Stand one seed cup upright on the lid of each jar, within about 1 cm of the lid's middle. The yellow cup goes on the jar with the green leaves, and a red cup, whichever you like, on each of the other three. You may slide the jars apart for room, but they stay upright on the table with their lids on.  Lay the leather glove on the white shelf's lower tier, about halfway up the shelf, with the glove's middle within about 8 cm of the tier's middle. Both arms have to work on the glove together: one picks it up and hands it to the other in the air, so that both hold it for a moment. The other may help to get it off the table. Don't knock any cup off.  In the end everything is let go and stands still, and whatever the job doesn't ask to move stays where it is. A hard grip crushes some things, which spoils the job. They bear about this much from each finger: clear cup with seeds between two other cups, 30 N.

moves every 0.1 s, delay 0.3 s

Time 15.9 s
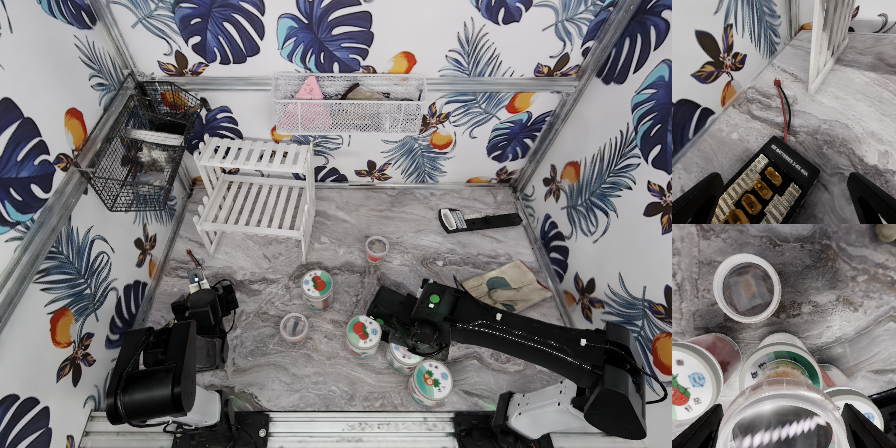C551 R544688323507597524594502467088 L415708361458543580590510542094

R500511532490486500500
R497517532490485500500
R492518530493487501500
R488515526496489502500
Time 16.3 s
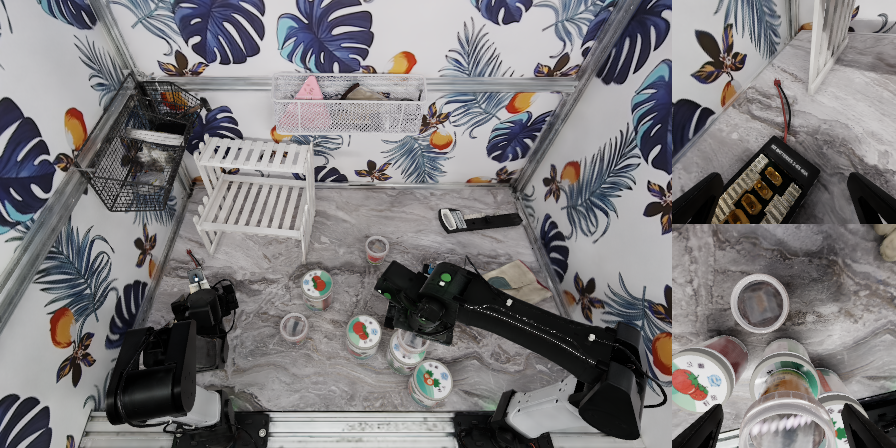C551 R546685331503598518596502473088 L415708361458543580590510542094

R487513523499491503500
R488512521499494503500
R490510519500495502500
R491507515500497502500
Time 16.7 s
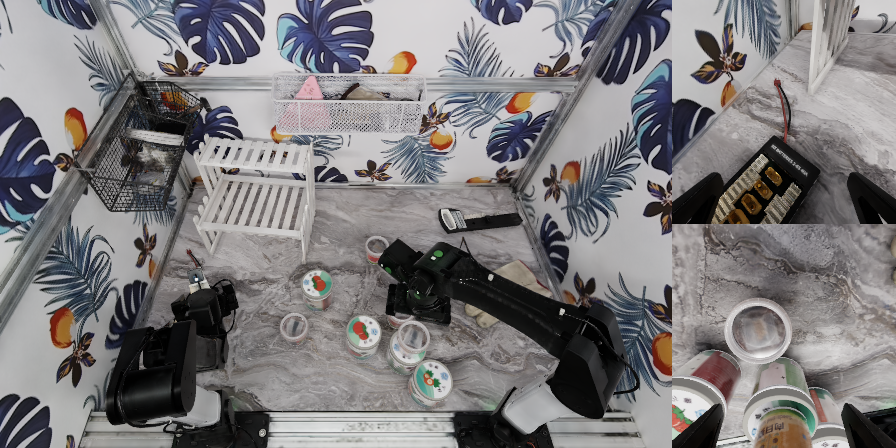C551 R546690339503599510598499481088 L415708361458543580590510542094

R491507512500497502500
R491508510500497502500
R491509510499497502500
R491511510
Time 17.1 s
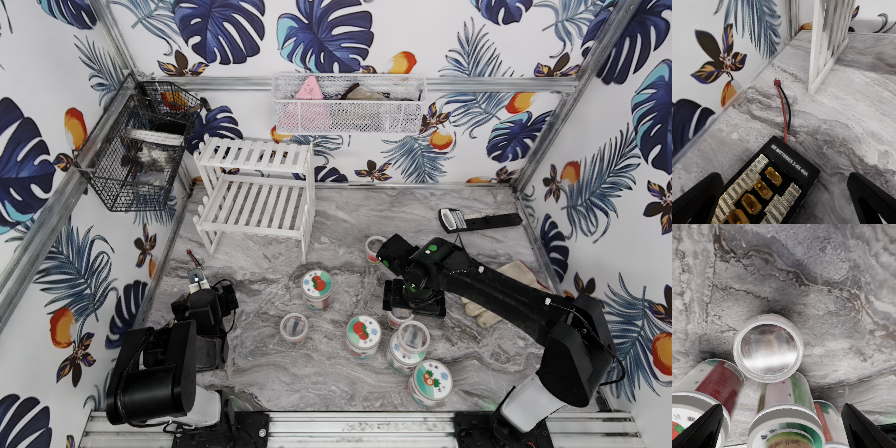C551 R545693342501600510599500485088 L415708361458543580590510542094

R492511510
R492509509
R493507507
R494505506
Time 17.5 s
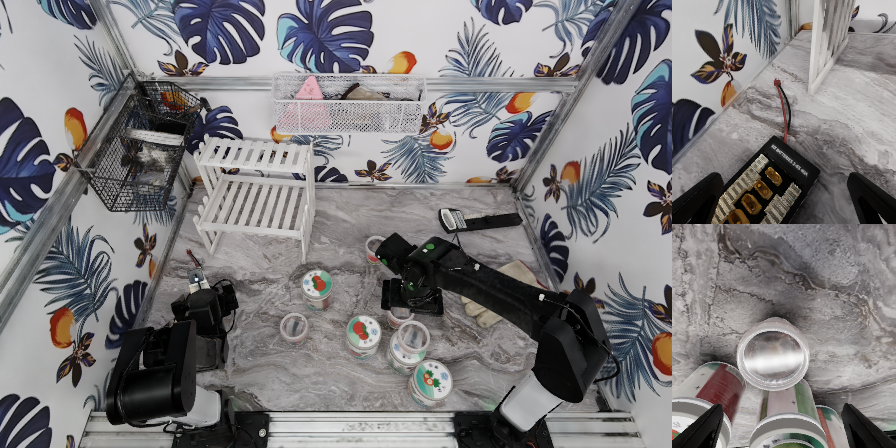C551 R544695343500600508599501487088 L415708361458543580590510542094

R494505504
R495505504
R495505504
R496504504
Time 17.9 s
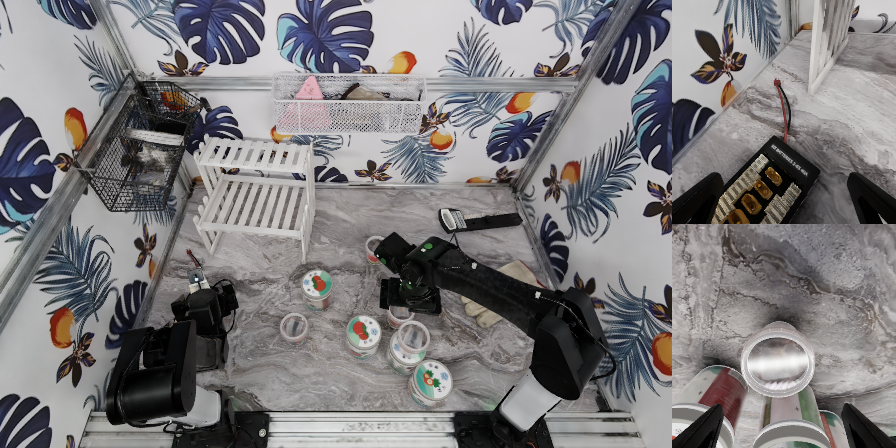C551 R544695344500600509599501487088 L415708361458543580590510542094

R497501503
R498499502
R499498501
hold
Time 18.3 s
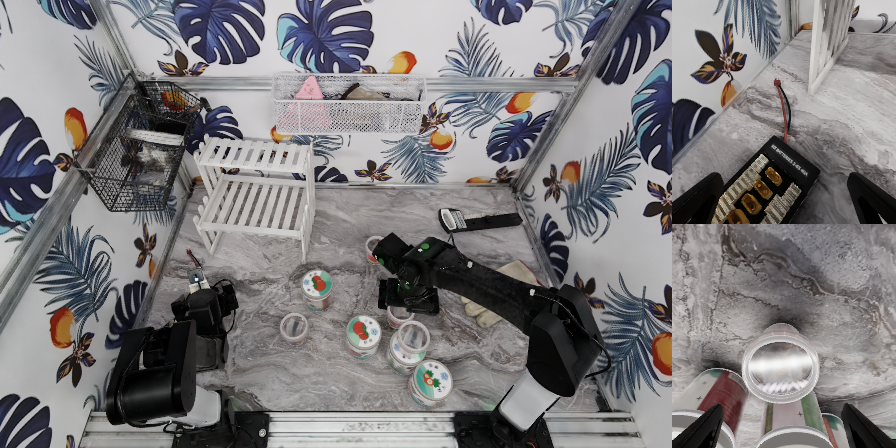C551 R543697345500600508599501487088 L415708361458543580590510542094

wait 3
R501507501
R501514503
R501522504
R502528503
R503529501
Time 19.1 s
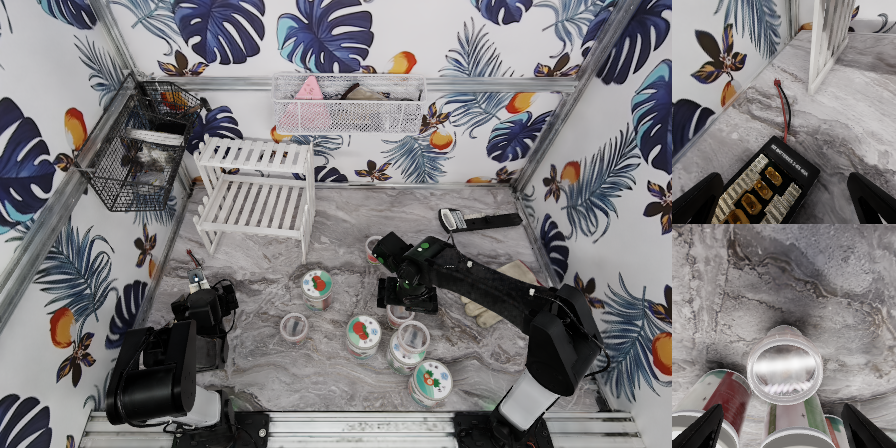C551 R542697346499600509599503487088 L415708361458543580590510542094

R502525502
R502521502
R502515500
R502514499
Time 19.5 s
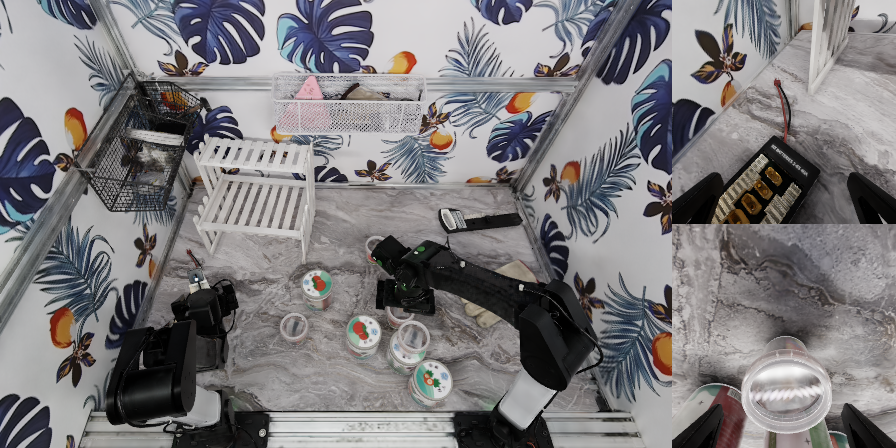C551 R542704347499600509599502487088 L415708361458543580590510542094

R503514498
R503517498
R504518497497499498500
R504517497
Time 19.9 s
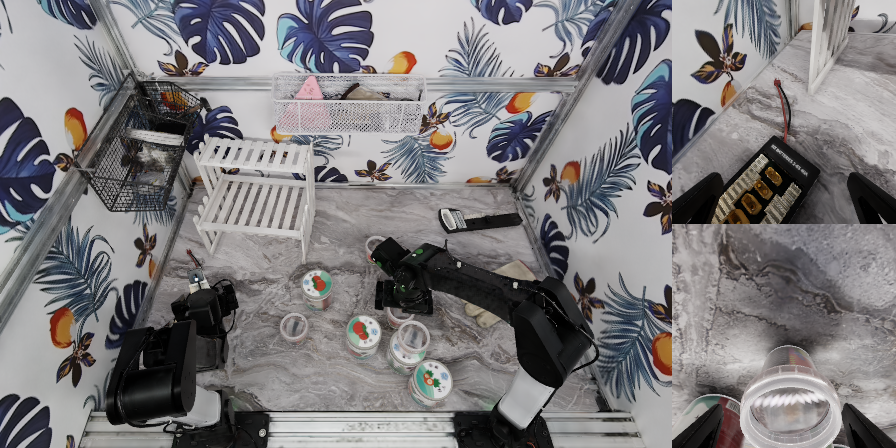C551 R542706349498599510599503487088 L415708361458543580590510542094

R504513496498499499495
R504510496498500499495
R504508495498500499494
R504507495499500499494
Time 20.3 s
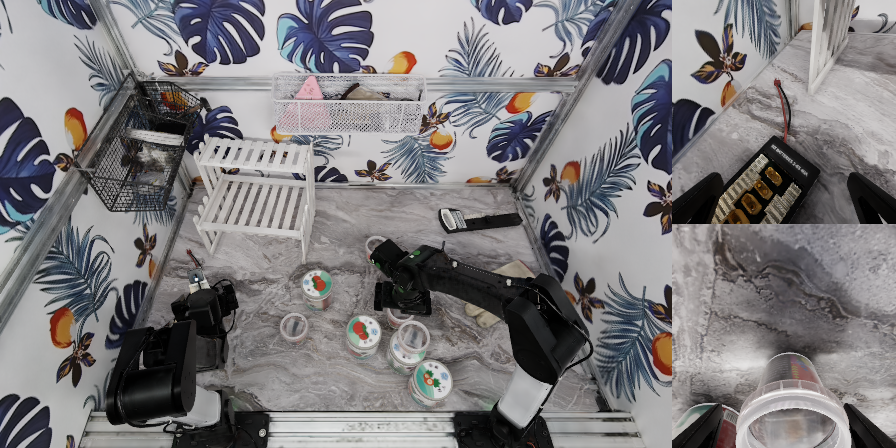C551 R542709349498600510599503488086 L415708361458543580590510542094

R504507495499500498494
R504507495498500498494
R504505497499500499494
R503504498499500499494
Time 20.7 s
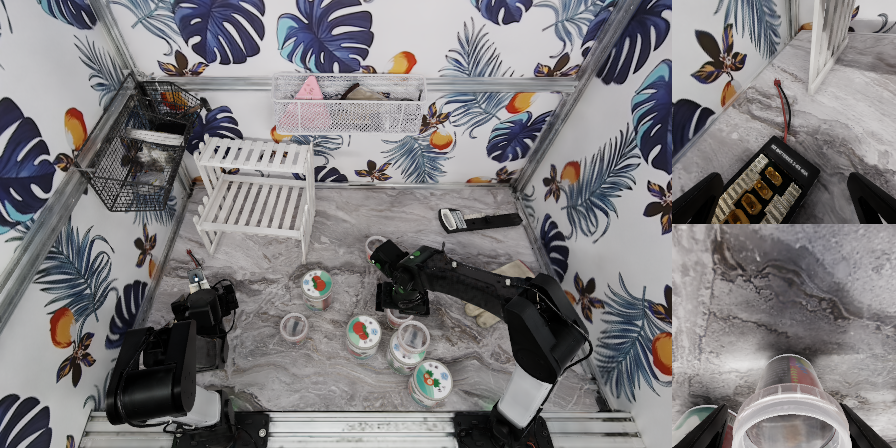C551 R542709349498600509599503488079 L415708361458543580590510542094

R502503498499500499494
R501501499500500500494
R501500500500500500494
R501501500500500500495
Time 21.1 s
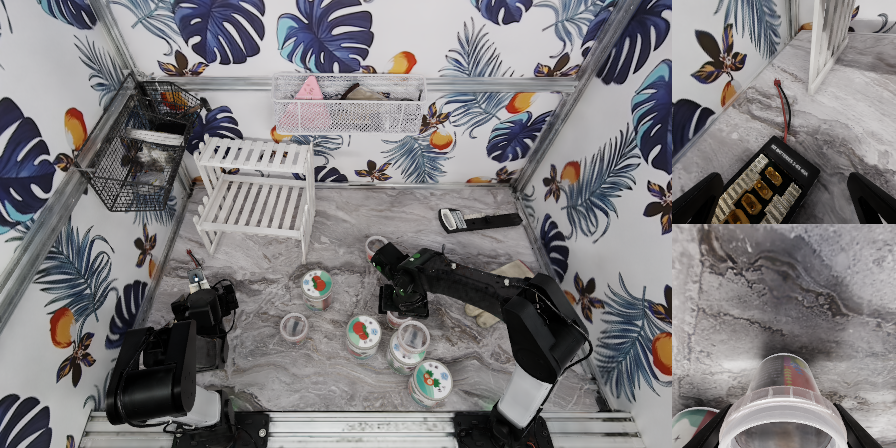C551 R543711348499600508599502488070 L415708361458543580590510542094

R501501500500500500495
R501501500500500500507
hold
hold
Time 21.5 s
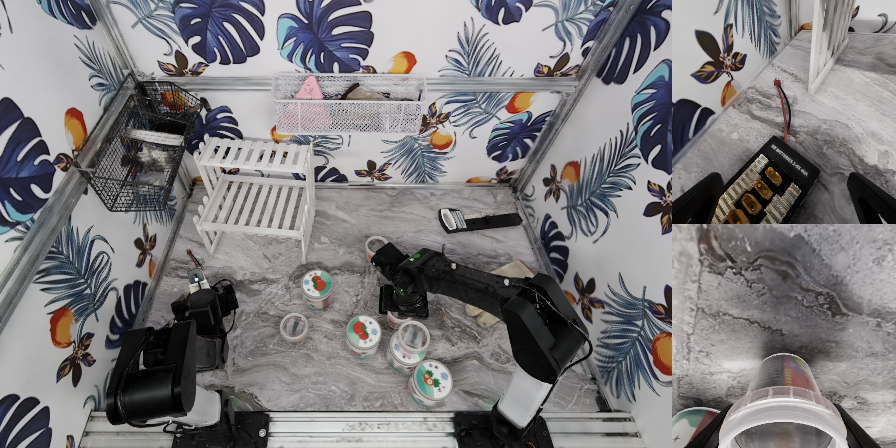C551 R543711348499600508599502488070 L415708361458543580590510542094

hold
R500490500500499500500
R499480500500498500500
R495460500500494500500
R489441502500491501500
R478428500501487502500
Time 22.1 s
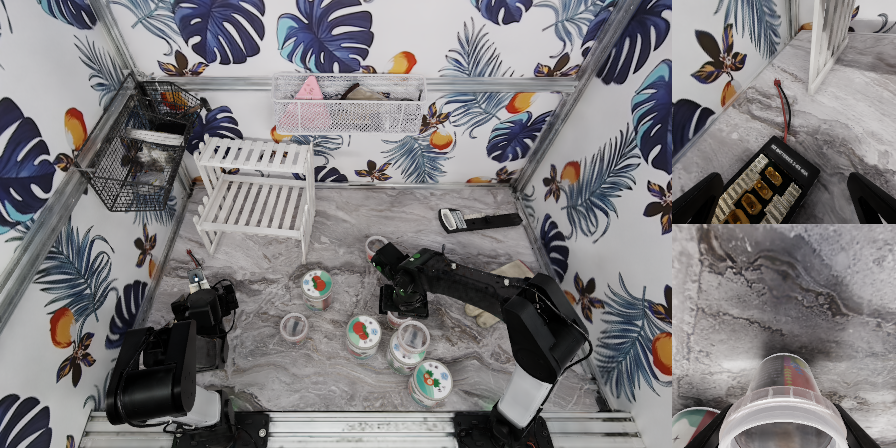C551 R543711348499600508599502488070 L415708361458543580590510542094

R472426492500483501500
R467438475498480500500
R466453463496478498500
R472475455495480496500
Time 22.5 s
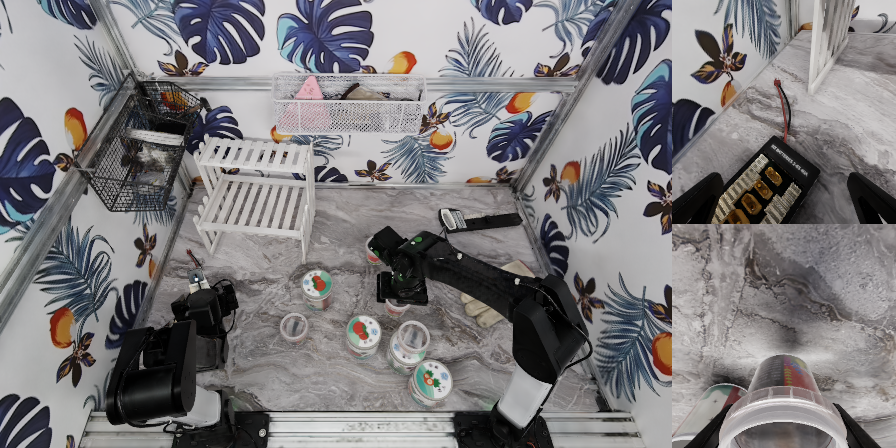C551 R537693351496599511600504498070 L415708361458543580590510542094

R478488456495484496500
R484493462497488497500
R487492471499491499500
R490494477500493500500
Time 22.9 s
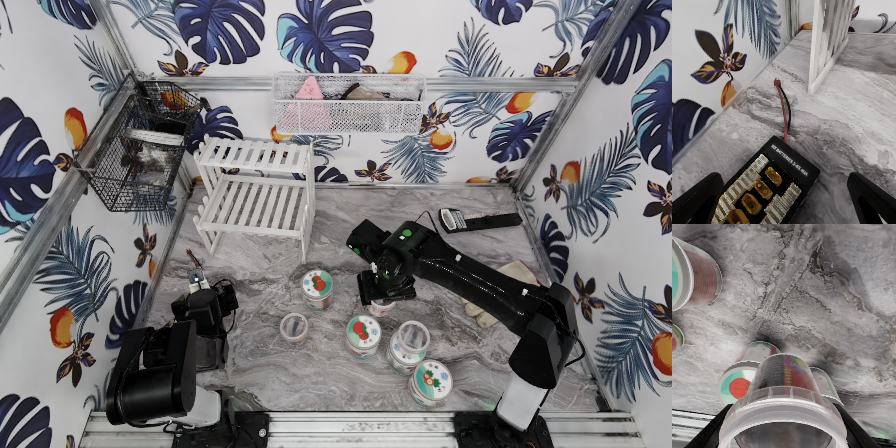C551 R526683340495600508598503520070 L415708361458543580590510542094

R493495480500494500500
R496496482500495500500
R496494484501496501500
R497492486502496502500
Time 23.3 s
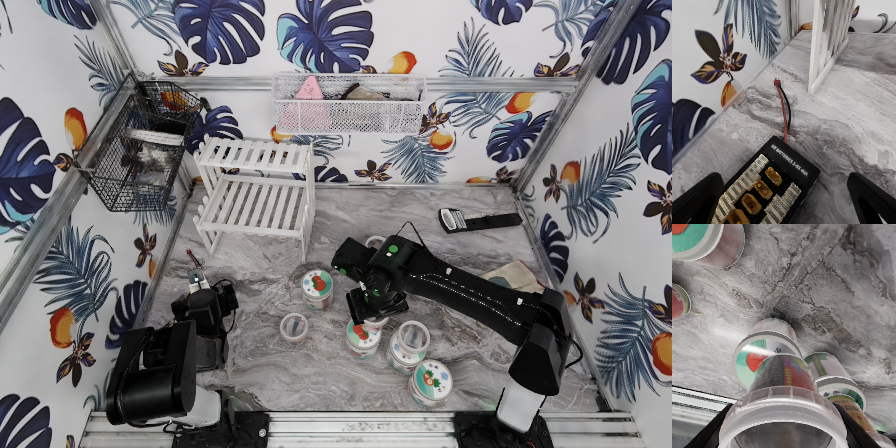C551 R522684333496600506596502529070 L415708361458543580590510542094

R497491487502497502500
R496489489502497503500
R495487490503497504500
R496487491503498504500
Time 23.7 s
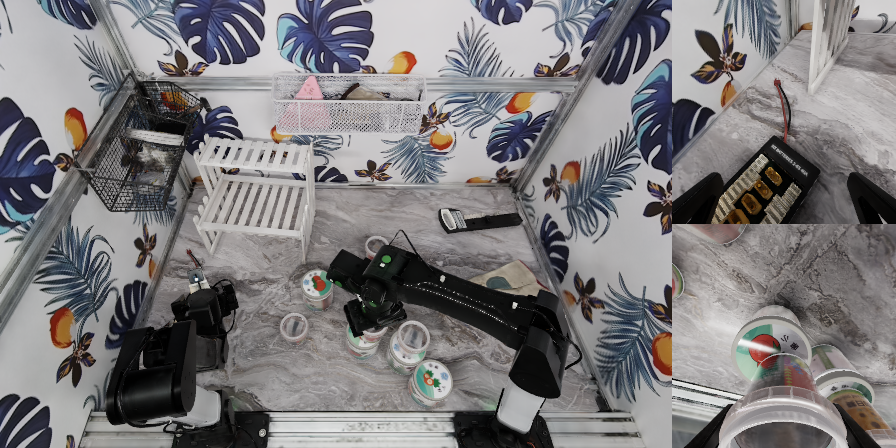C551 R522686329499600504594500533070 L415708361458543580590510542094

R497486493503498504500
R498485496503499504500
R498485498503500504500
R498486498503500504500
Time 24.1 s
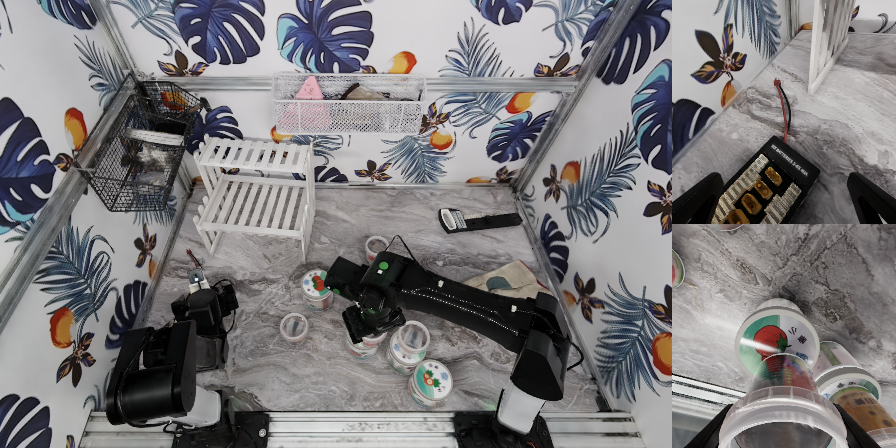C551 R521687326499600504593499536070 L415708361458543580590510542094

R499486498503500504500
R499487498503500503500
R499491499
R499497500
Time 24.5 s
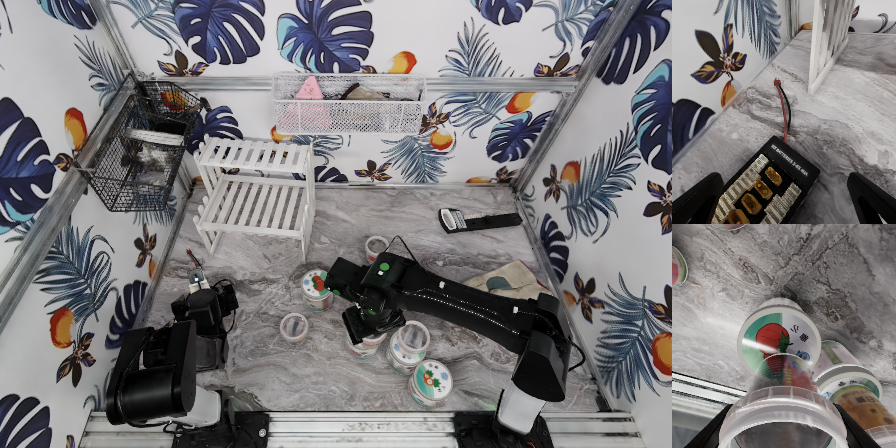C551 R521685326497600505593501536070 L415708361458543580590510542094

hold
hold
hold
hold
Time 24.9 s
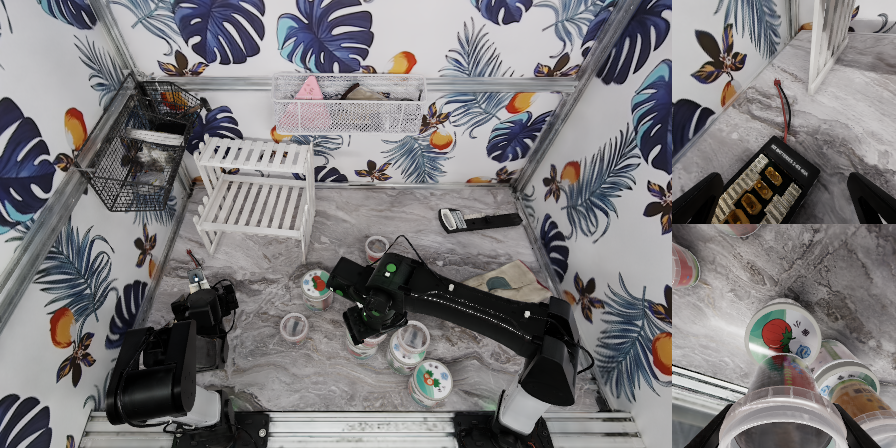C551 R521683325495600507593502537070 L415708361458543580590510542094

hold
hold
hold
hold
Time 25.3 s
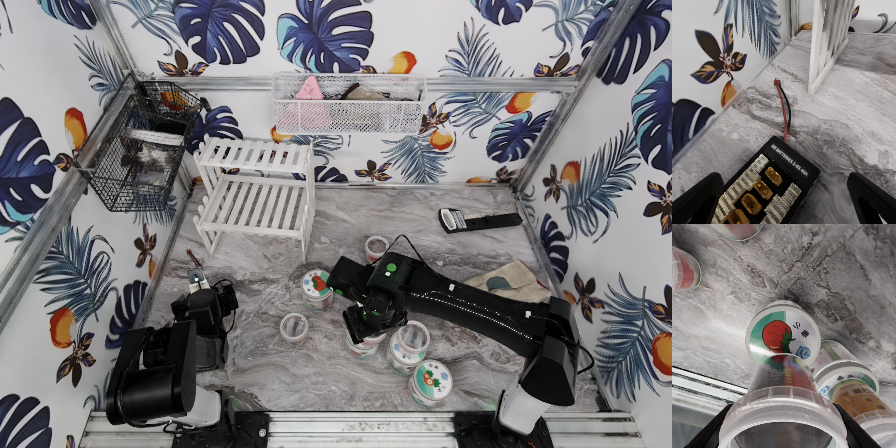C551 R520683326495600507593502536070 L415708361458543580590510542094

hold
hold
hold
hold
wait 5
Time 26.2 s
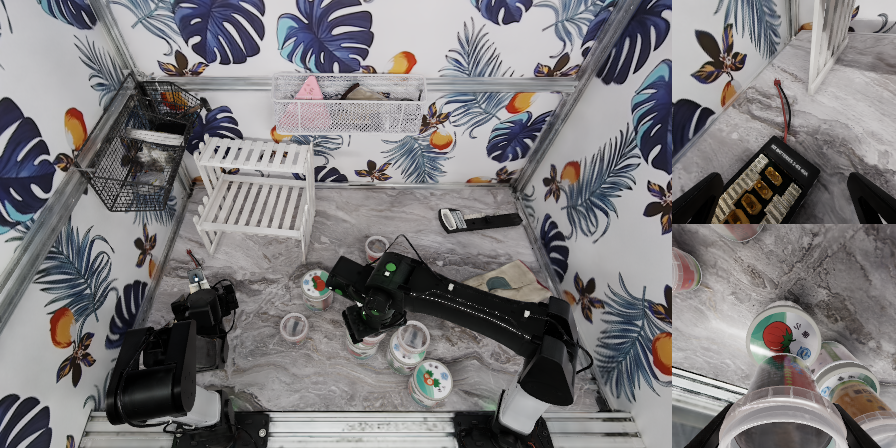C551 R520683326495600507593502536070 L415708361458543580590510542094

R499502504
R498503509
R497505513
R498506515
R499506515
R498506512
R497507510
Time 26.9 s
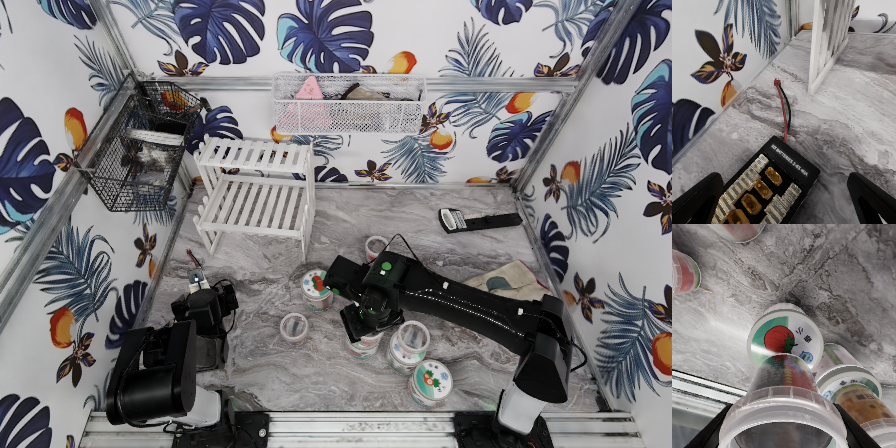C551 R519684327497600507593501536070 L415708361458543580590510542094

R497505507
R498507506
R500509504
R501510503
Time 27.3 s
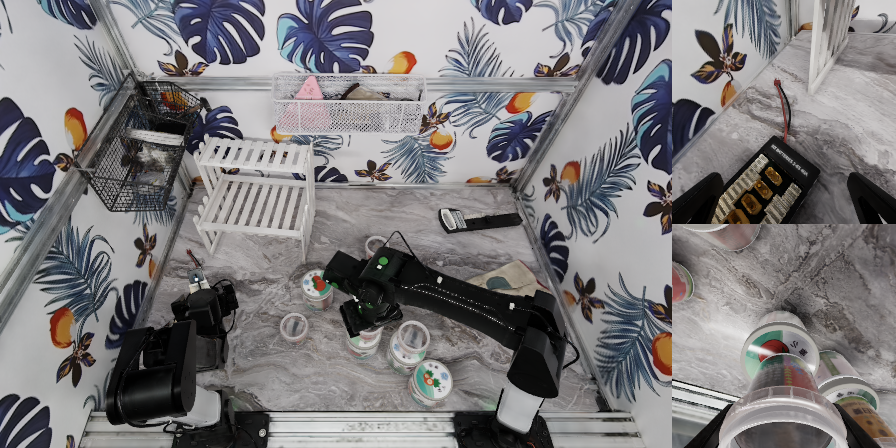C551 R519686330497600507593501536070 L415708361458543580590510542094

R502511502
R503509501
R503508501
R503507501
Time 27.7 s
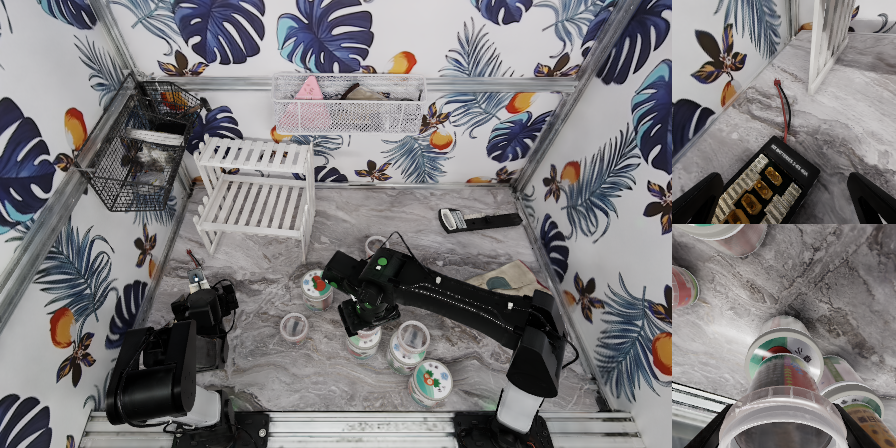C551 R518687330495600508593502536070 L415708361458543580590510542094

R504507501
R504506501
R503505501
R502503501
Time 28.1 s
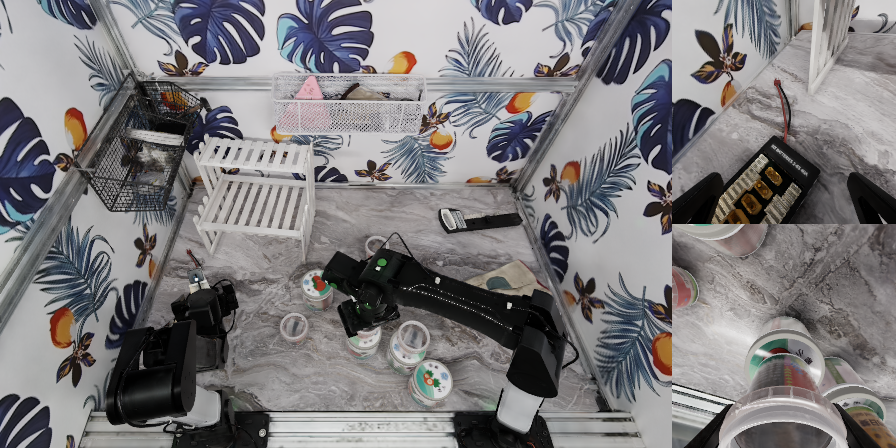C551 R518687331495600508593502536070 L415708361458543580590510542094

hold
hold
hold
hold
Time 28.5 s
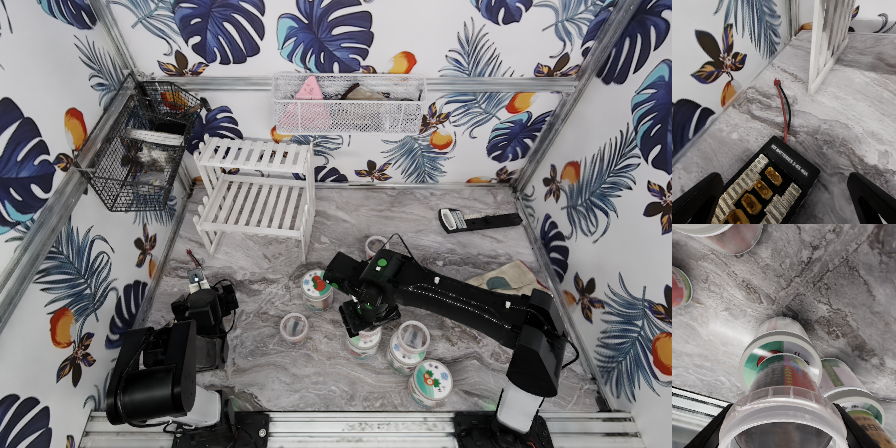C551 R519689331496600507593501537070 L415708361458543580590510542094

hold
R500499499499500501519
R500499499499500501519
R500499499500500501512
hold
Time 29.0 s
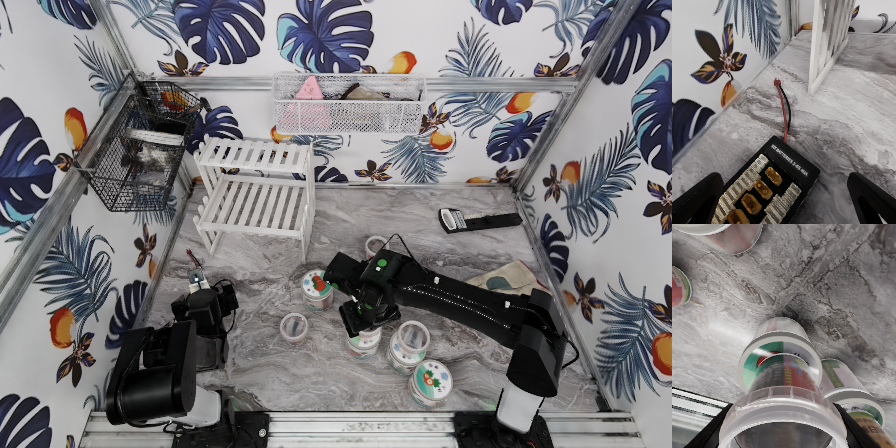C551 R519689331496600507593501537076 L415708361458543580590510542094

hold
hold
R498489502503498502500
R495480504505495503500
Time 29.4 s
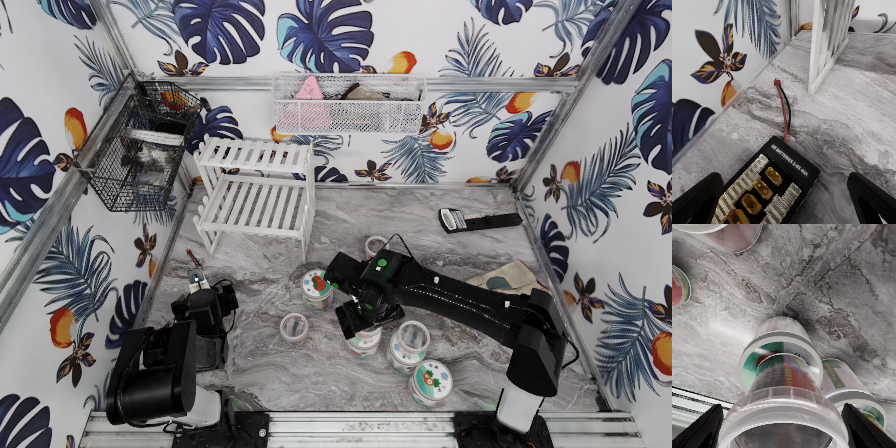C551 R519689331496600506593502537088 L415708361458543580590510542094

R484475512509490506500
R472471521513486508500
R476476519512488507500
R469487518512488506500
R463499517511488504500
